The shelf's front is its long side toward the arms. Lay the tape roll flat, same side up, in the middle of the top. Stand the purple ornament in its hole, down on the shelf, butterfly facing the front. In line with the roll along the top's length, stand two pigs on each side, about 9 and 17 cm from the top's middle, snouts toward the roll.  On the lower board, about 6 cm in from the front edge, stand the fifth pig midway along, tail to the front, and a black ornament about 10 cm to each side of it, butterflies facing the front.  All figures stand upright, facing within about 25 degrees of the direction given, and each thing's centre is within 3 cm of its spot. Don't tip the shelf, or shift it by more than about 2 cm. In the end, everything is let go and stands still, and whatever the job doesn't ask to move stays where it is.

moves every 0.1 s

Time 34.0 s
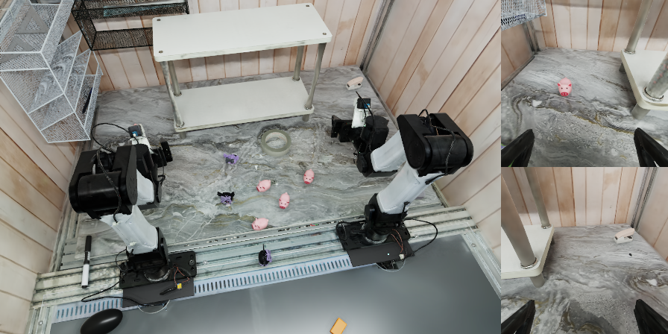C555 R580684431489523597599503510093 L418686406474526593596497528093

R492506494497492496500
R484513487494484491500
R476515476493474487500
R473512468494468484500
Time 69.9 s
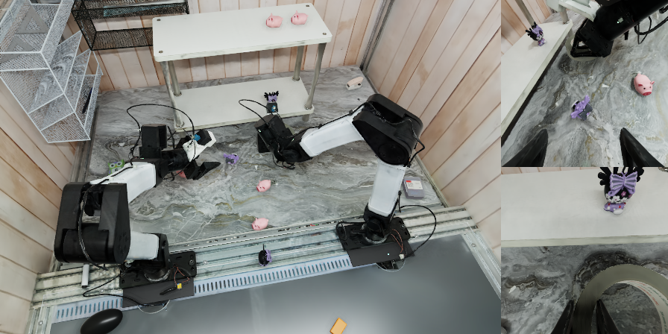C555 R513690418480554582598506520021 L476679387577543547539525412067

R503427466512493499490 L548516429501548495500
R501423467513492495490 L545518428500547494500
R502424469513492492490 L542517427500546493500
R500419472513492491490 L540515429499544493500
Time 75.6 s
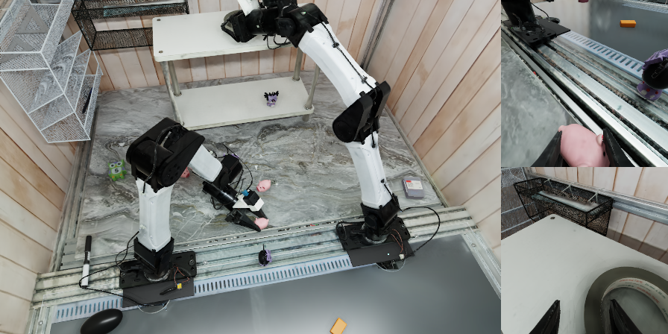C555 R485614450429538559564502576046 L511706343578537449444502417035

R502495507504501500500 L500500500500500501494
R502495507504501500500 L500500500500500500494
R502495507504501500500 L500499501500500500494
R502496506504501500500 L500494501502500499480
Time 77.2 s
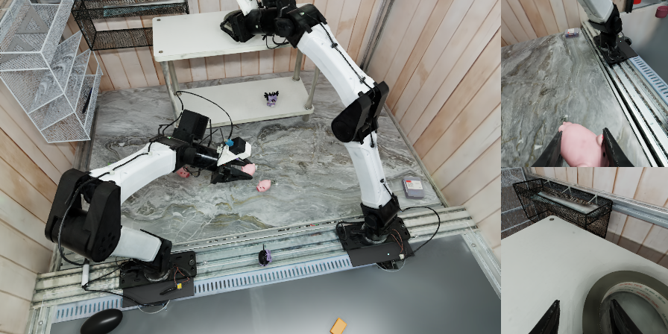C555 R485614451429537560564500577047 L501666367590544503497513401034

R518435475511497509500 L471434563496454502490
R519431467513492509500 L469434563497453501490
R520428461515488509500 L467432563499452499490
R519438451514482507500 L464432562500451498490
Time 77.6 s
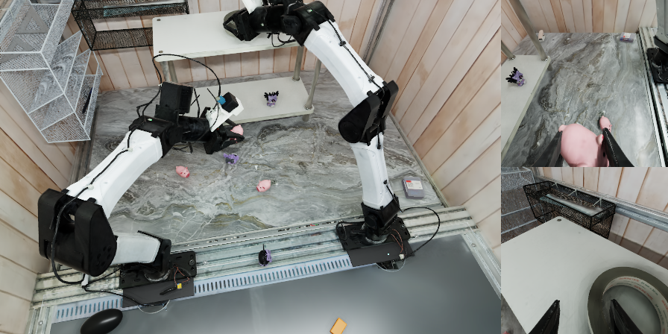C555 R488610446426536556560499580047 L494647385579547538539510408034

R516448446514477507500 L461432561502451496490
R515467439512473506500 L458433560503450495490
R514479435511471506500 L457436560503450494490
R514486432512470507500 L456441559503450493490
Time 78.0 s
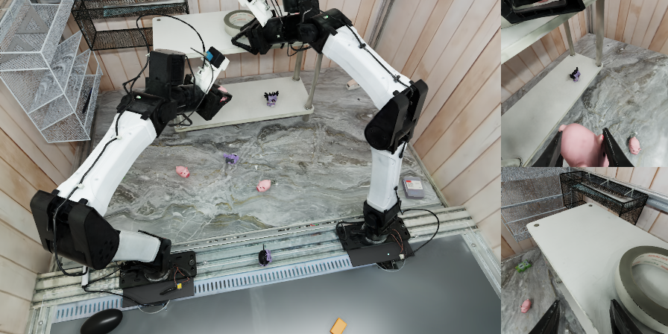C555 R492616432416539538541500591047 L484629402555545570575509435034

R513487429513469509500 L455443556504451492490
R513491426515469511506 L455445553506451492490
R513494424515469512506 L455446551507452491490
R513499423516469514505 L455449550509452491490
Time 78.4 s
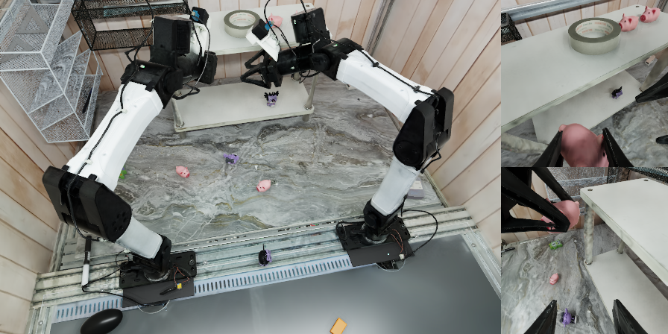C555 R497629412409539514516501599053 L473616419522543588596506473034

R512503424516469515500 L453453549510452491490
R511507424515469515500 L453458548512452491490
R510509425515469516500 L454461546514453490490
R510510425515469517505 L453467543516453490490
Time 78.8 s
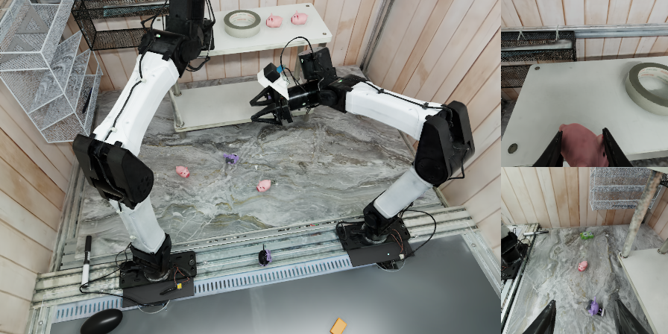C555 R502645392406534491490500600055 L463607436485536592599500516034

R510512423514469517505 L453471540517454490490
R511513425514470518500 L454482535516457492490
R511514426513470518500 L456491531515459494490
R512517428513471519500 L463503522508469497490
